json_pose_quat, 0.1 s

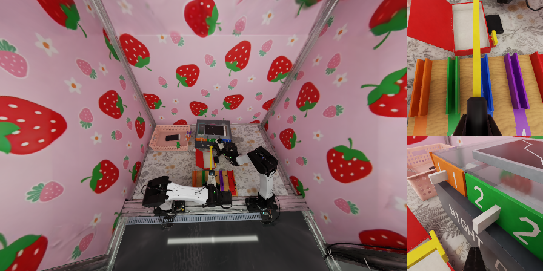R 426 -20 78, 66 70 -27, 72 -69 -4, 0. L 113 33 116, 69 -6 -72, -8 -100 0, 20. Camera -119 87 893, 63 -2 -77, -3 -100 0
{"right": {"position": [0.426, -0.020, 0.078], "rotation": [0.252, -0.739, -0.301, -0.548], "gripper": 0.000}, "left": {"position": [0.113, 0.033, 0.116], "rotation": [0.016, 0.927, -0.037, 0.373], "gripper": 0.020}}

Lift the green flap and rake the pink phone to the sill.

{"right": {"position": [0.436, -0.015, 0.092], "rotation": [0.254, -0.729, -0.299, -0.561]}, "left": {"position": [0.117, 0.031, 0.119], "rotation": [0.018, 0.927, -0.037, 0.373], "gripper": 0.000}}
